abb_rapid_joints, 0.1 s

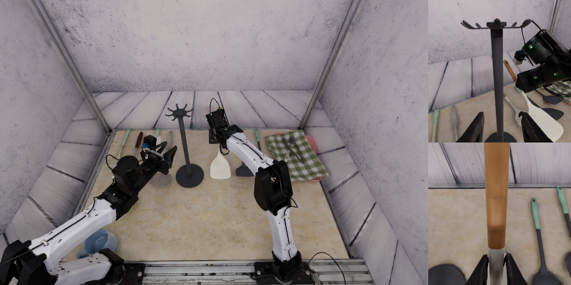R joints 29 123 113 -40 18 20, 527 -86 186, 71 0 -70, 0 -100 0, 16. L joints -30 65 42 20 0 -1, 347 107 314, 87 -49 -2, -49 -87 0, 40. Camera -148 -54 891, 67 0 -74, -1 -100 0
T_ROB_R: MoveAbsJ [28.6,122.6,112.9,-40.2,18.2,20.4], vmax, fine, tool0;
T_ROB_R: g_MoveTo 15.8;
T_ROB_L: MoveAbsJ [-29.8,64.8,42.3,20.0,-0.2,-0.5], vmax, fine, tool0;
T_ROB_L: g_MoveTo 40.1;

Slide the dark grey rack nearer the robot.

T_ROB_R: g_MoveTo 10.8;
T_ROB_L: MoveAbsJ [-29.3,72.2,41.6,27.5,0.2,-0.7], vmax, fine, tool0;
T_ROB_L: g_MoveTo 40.6;
